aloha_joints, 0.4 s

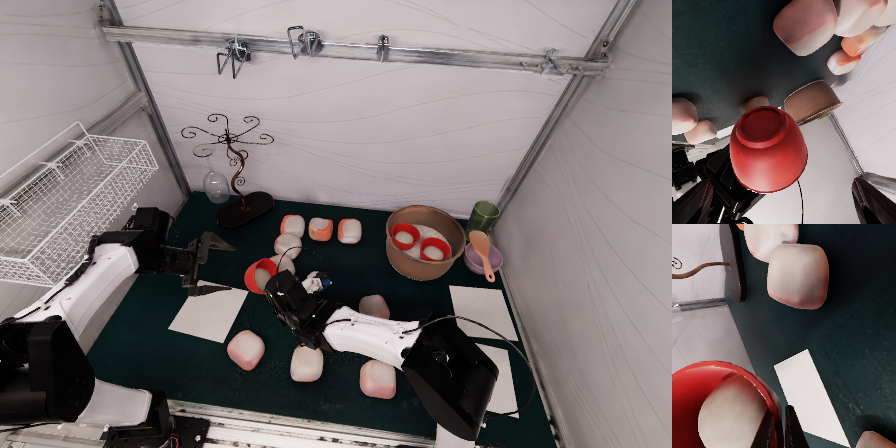R joints 59 105 67 4 15 101, 304 112 131, 64 55 -54, -42 -35 -84, 8. L joints 10 81 64 -52 53 -84, 312 224 193, 34 -76 -56, 90 10 42, 94. Camera -91 -58 804, 69 4 -72, 10 -99 4
[0.178, 1.419, 1.112, -0.902, 0.928, -1.473, 1.00, 1.032, 1.830, 1.171, 0.065, 0.264, 1.760, 0.08]

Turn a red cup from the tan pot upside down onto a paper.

[0.189, 1.403, 1.085, -0.903, 0.974, -1.493, 1.00, 1.039, 1.829, 1.174, 0.127, 0.296, 1.773, 0.00]
